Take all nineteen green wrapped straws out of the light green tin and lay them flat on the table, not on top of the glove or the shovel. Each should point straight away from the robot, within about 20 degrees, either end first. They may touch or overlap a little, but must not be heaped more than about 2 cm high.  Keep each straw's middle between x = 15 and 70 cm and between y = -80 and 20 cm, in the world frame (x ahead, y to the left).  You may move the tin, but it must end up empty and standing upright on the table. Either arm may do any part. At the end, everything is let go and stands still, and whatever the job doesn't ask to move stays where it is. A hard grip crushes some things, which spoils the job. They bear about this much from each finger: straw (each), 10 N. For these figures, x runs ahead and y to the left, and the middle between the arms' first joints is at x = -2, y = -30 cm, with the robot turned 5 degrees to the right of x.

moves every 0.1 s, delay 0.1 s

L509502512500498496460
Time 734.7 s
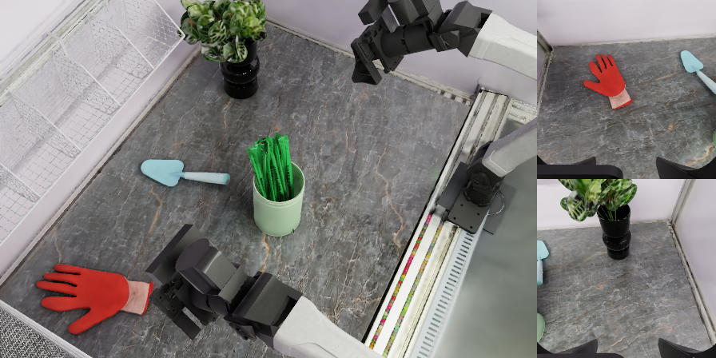C559 R553720449437566541556502583073 L468722324442571540558501582074

L519504523500497492460
L525506530500496489470
L530515530497494486492
L533523525493491484510
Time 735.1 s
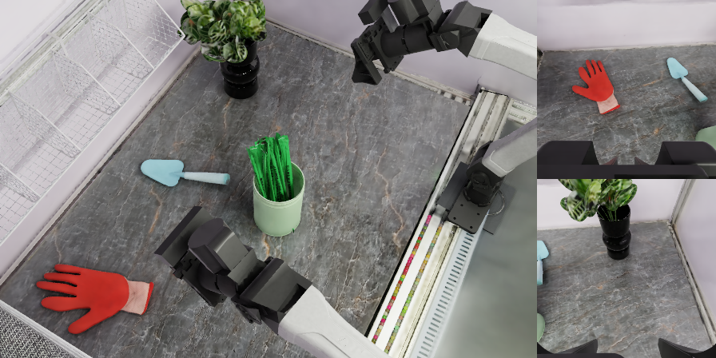C559 R553720449437566541556502583073 L473718333443569544559497581027

L534525520492490484500
L535522518491490486500
L536520516491489488500
L534518515490489489500
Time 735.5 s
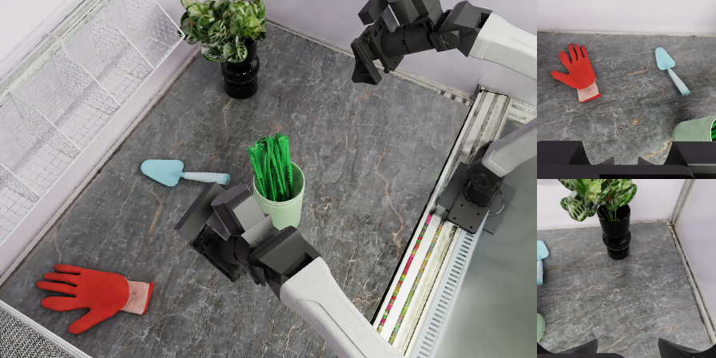C559 R553720449437566541556502583073 L484721344450576540554492584029

L536518514490489491500
L537518512489489492500
L536518509489489494500
L537517509489489496500
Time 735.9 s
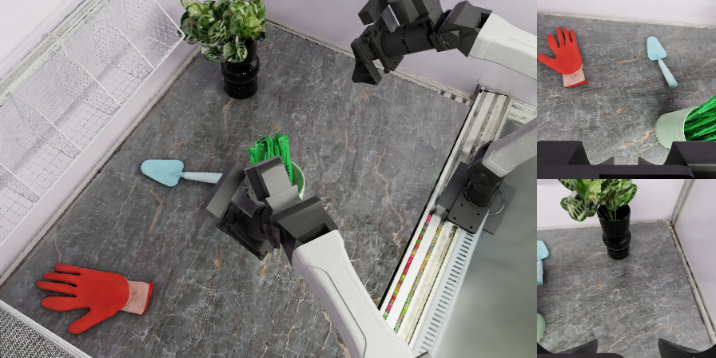C559 R553720449437566541556502583073 L494721352452580536550491586029

L536516507489489498500
L533516505490490499500
L523515499491492499500
L517514496491492500500
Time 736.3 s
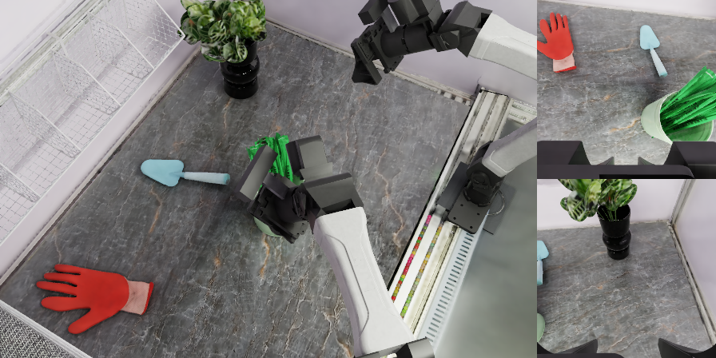C559 R553720449437566541556502583073 L507722358452582532546493589029

L515512496491493501500
L516512498492495502500
L516513498492496502500
L512513496491496502500
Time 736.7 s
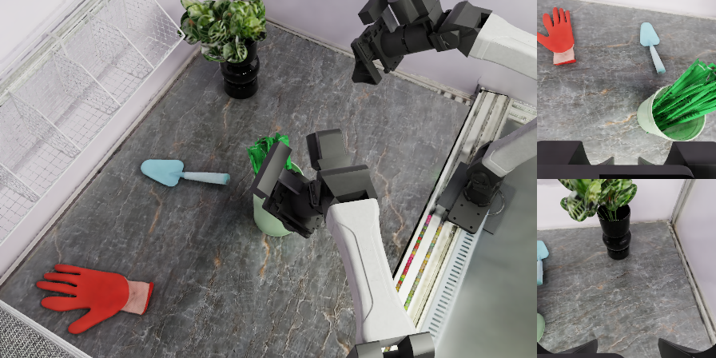C559 R553720449437566541556502583073 L512722360450581529542494591029

L509512496491496502500
L508512496492497502500
L508512495492497501500
L509512495492498501500
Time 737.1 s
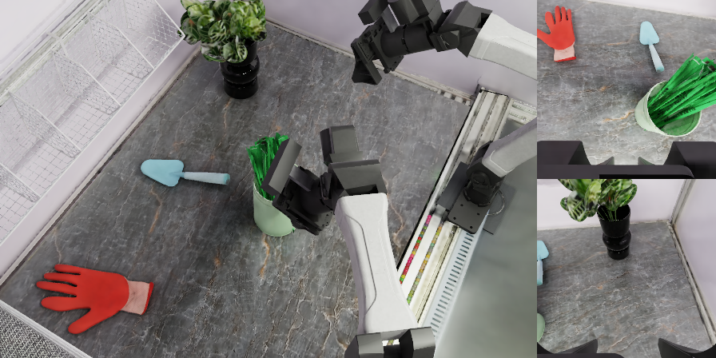C559 R553720449437566541556502583073 L515723361448581527540495592029

L508512495492498501500
L505512494492499501500
L503512493492499501500
L501512493492499501500
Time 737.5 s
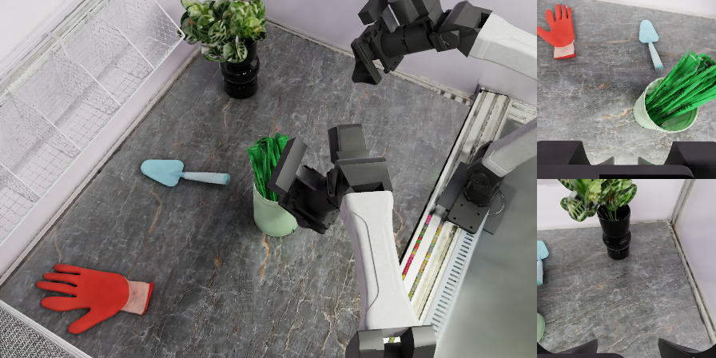C559 R553720449437566541556502583073 L517723361448581527539495592029

L501511494492499501500
L501511494492499501500
L501510495493500501500
L501507495495500501500
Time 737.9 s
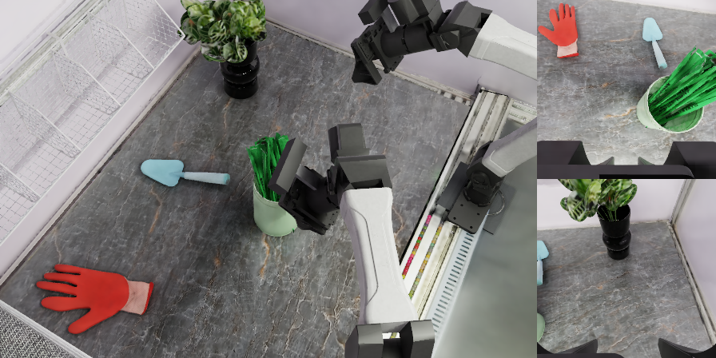C559 R553720449437566541556502583073 L517724361447582523538499592029

L500502497
L500501498
hold
hold
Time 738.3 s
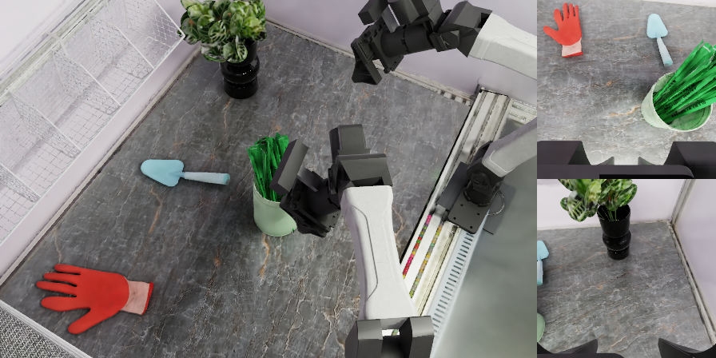C559 R553720449437566541556502583073 L517725359446582520538502593029

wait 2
L496499509501498501500
L491497516501495503500
L487496522502493504500
L485495522502491505500
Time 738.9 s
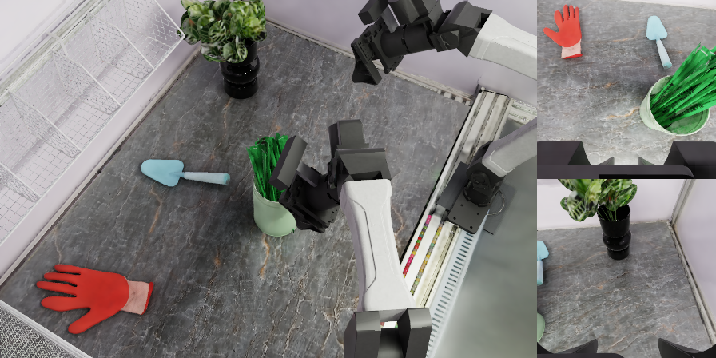C559 R553720449437566541556502583073 L516725363445581519536503593029

L483495519502490506500
L482496517502488507500
L481500514501486508500
L480503513501485508500
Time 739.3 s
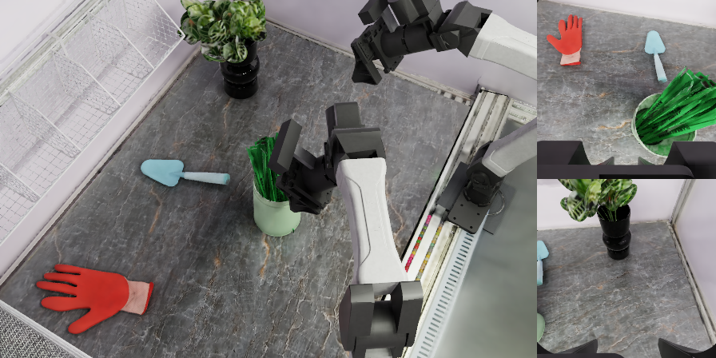C559 R553720449437566541556502583073 L513725371438577516528502596029

L480507510501484509500
L480509507502484509500
L482512504502487507500
L483513503502491505500
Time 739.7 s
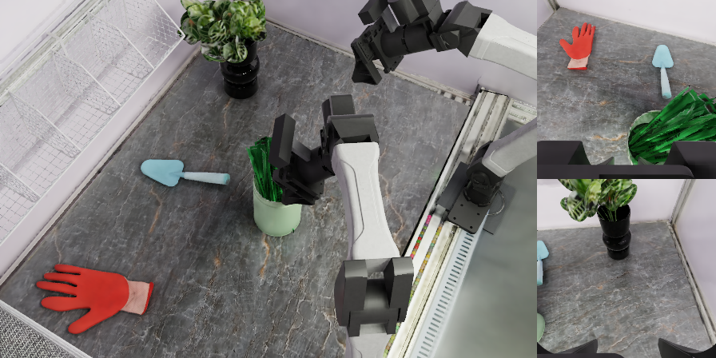C559 R553720449437566541556502583073 L509728376431572508514503599029

L484514502502494503500
L485518502501496502500
L484524502501497501500
L484525503502497501500
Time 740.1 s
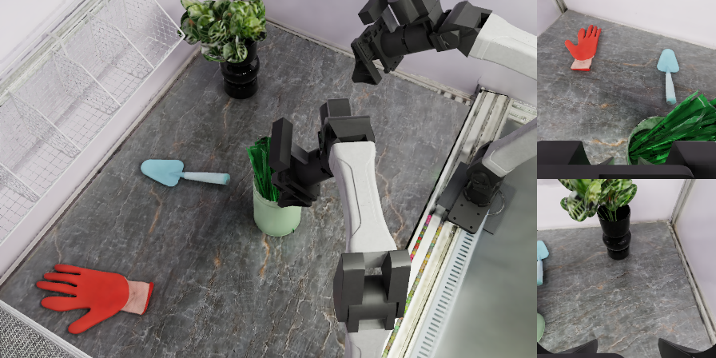C559 R553720449437566541556502583073 L507732376428569504510504599029

L484524505503498501500
L486519506504499501500
L487514506504499501500
L489508504504500501500
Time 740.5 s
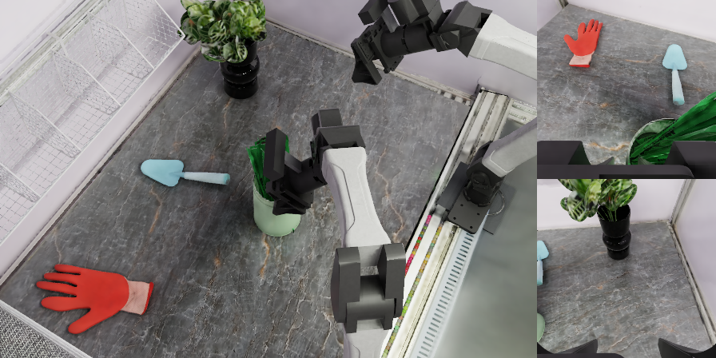C559 R553720449437566541556502583073 L505740376428569502508505600029

L489506503503500501500
L489506501
L489506501
L489507500
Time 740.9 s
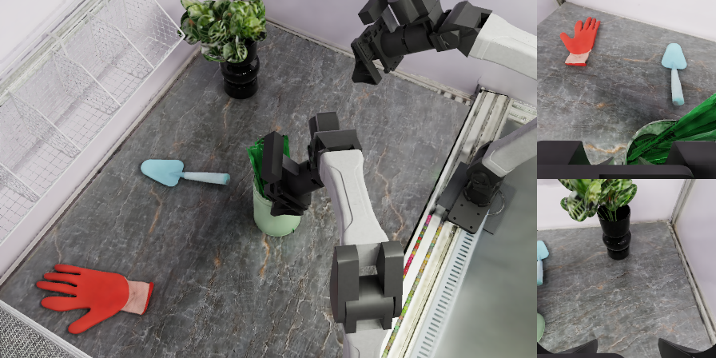C559 R553720449437566541556502583073 L504742377428569503508504600029

L489508500
L490505500
L491502500
L492500499
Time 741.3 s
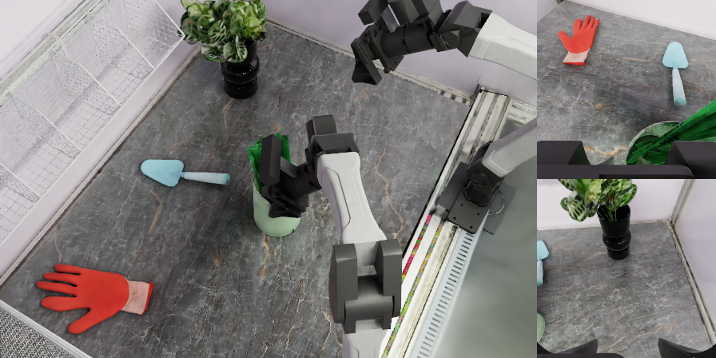C559 R553720449437566541556502583073 L503744377428569503508504600029

L492501498
L492500498
L493500498
L493498498
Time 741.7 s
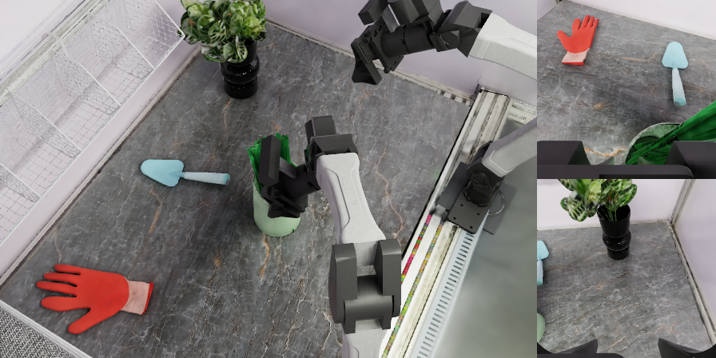C559 R553720449437566541556502583073 L502745377428569503508504600029

L496496499
L499495500
L501493501
L501494501
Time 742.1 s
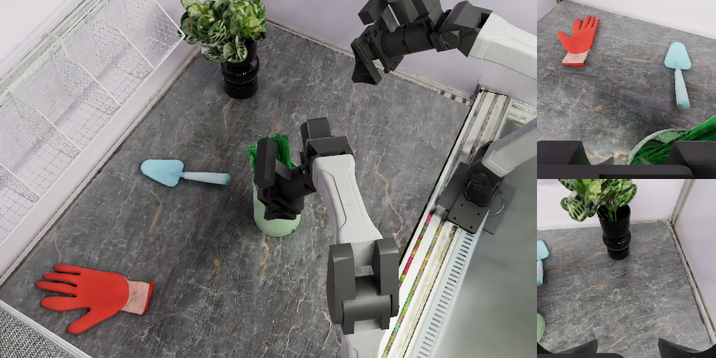C559 R553720449437566541556502583073 L501746377427569503508504600029

L501496500
L501498500
hold
hold
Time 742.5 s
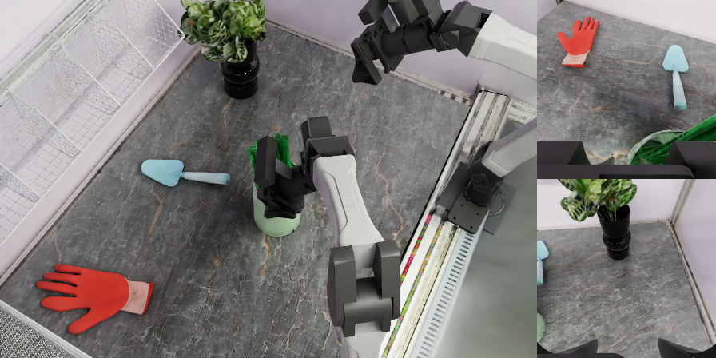C559 R553720449437566541556502583073 L501745377427569504508502600029

hold
L501500501500500499471
L501500502500500499471
L501500502500500499484
L501501501500500499491
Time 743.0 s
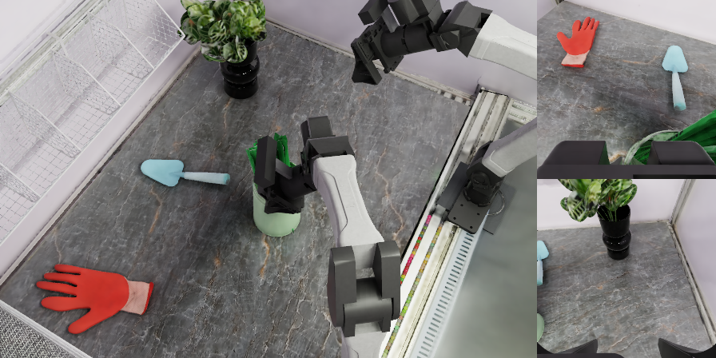C559 R553720449437566541556502583073 L501745377427569505508502600009

L501495501499500499491
L501489501500500499491
L501479501
L501472500
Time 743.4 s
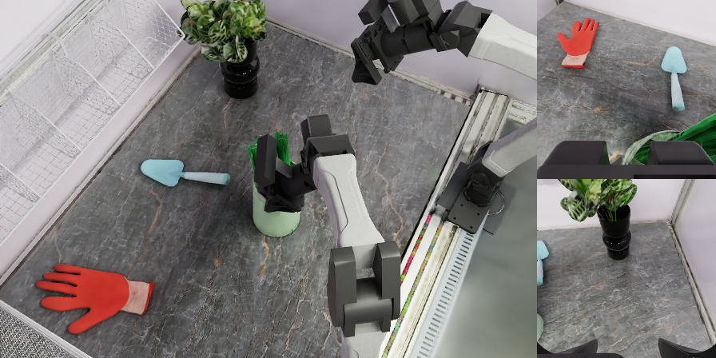C559 R553720449437566541556502583073 L501743377427569505508502600009

L501476501
L501487500
L501499498497500499492
L501502498497500499492
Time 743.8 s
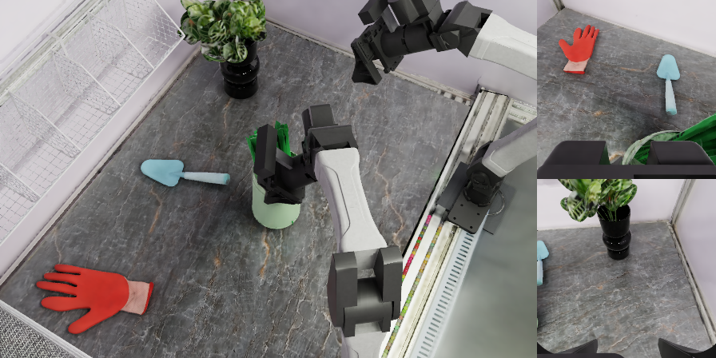C559 R553720449437566541556502583073 L500736378427568506508500600009

hold
hold
L501501502
L501502503
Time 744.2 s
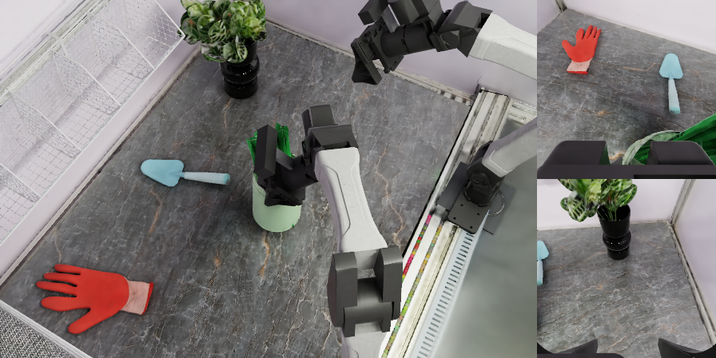C559 R553720449437566541556502583073 L501736377427568505508501600009

L501504502
L500505501
L500505500
L501502500
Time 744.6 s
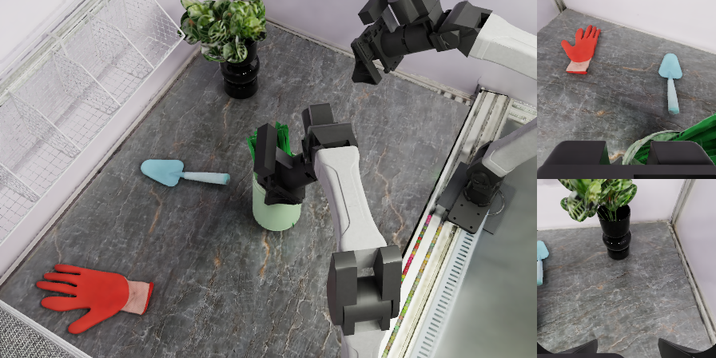C559 R553720449437566541556502583073 L501736378428569505508502600009

hold
hold
L492491492495504505492
L485481485491509511492
L479471479488513516492
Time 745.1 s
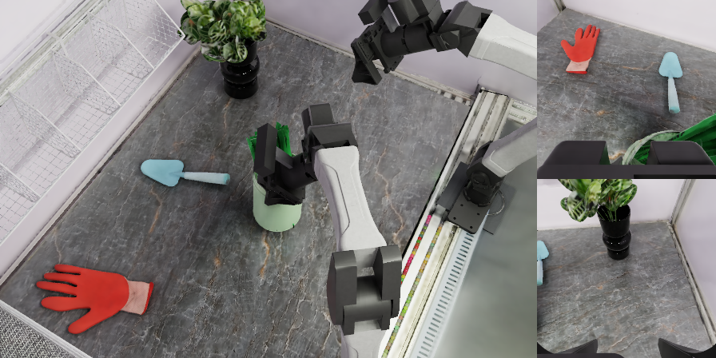C559 R553720449437566541556502583073 L500736377427569505510504599009

L473462475488514520492
L470451475491515523492
L468444478493516525492
L469443480494516526492
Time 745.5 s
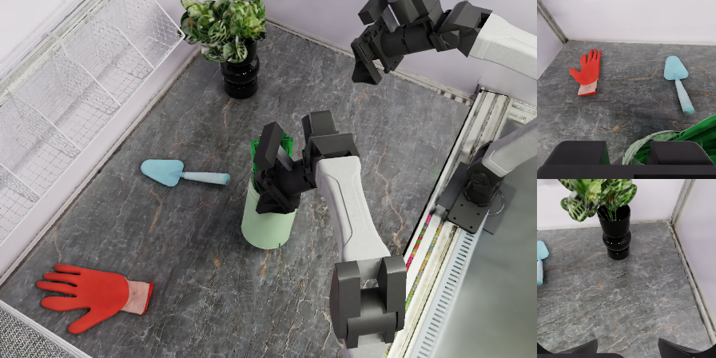C559 R553720449437566541556502583073 L495731370420560507524522595009

L470445483494515526492
L472447485494515527492
L474447485494514527492
L477445485494513528492
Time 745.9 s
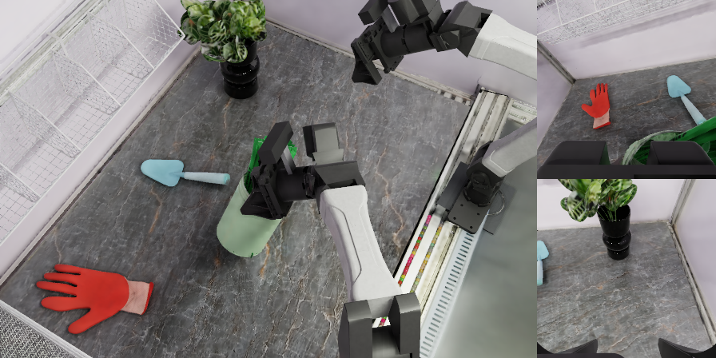C559 R553720449437566541556502583073 L489721365412544518536536586009

L479442486495512529492
L483440486495510529492
L486440485495508530492
L491441486495505530492
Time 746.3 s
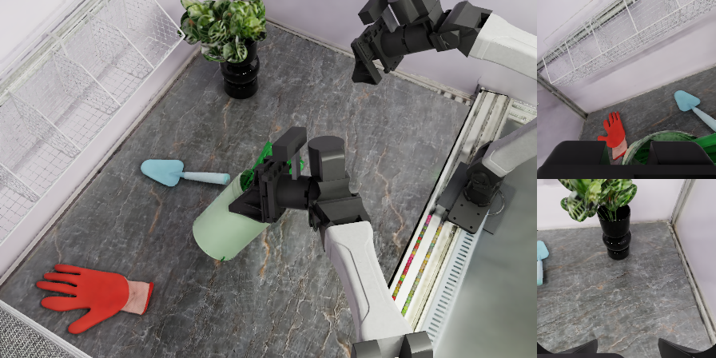C559 R553720449437566541556502583073 L484711362408526531540553575009

L496443484494503530492
L501447485493501529492
L506451485492499528492
L512459487490499526492
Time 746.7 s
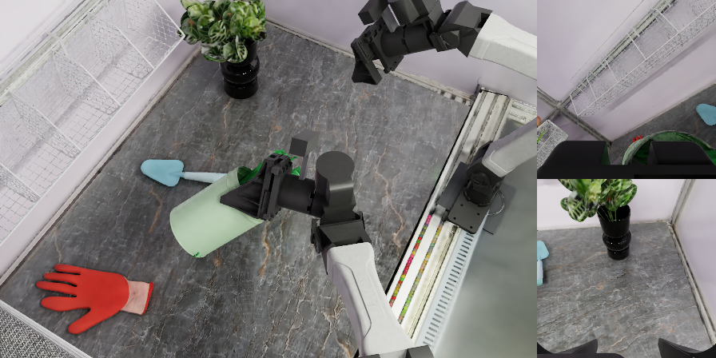C559 R553720449437566541556502583073 L481700360407505536529570565009

L515466489489500525492
L513478492486501521492
L510488496482502517492
L508498501478504513492
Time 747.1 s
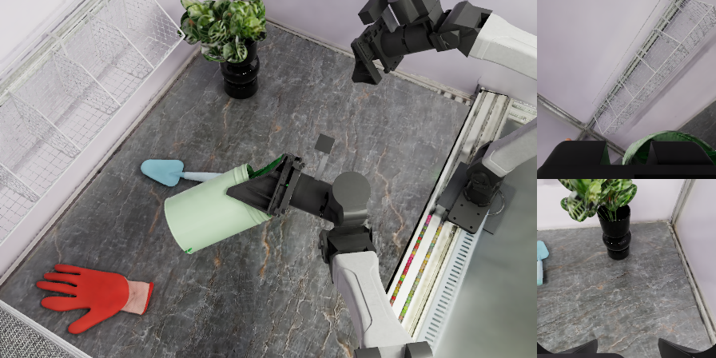C559 R553720449437566541556502583073 L484693359408490538513583554009

L507506508475506510492
L507512513473508507492
L507517515471509505492
L507523517468510503492
